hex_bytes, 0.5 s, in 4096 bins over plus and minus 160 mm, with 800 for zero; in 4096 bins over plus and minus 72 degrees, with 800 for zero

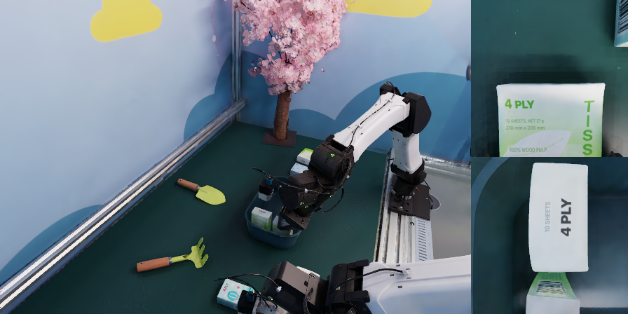R 129 586 553, -38 90 22, 46 -2 89, 19. L 81 633 278, -36 92 13, 33 0 94, 75. Camera 651, 0 56 83, 100 0 0

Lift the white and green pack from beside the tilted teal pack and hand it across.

7FB8017FE800800800A018047F48088107F87FB8EA
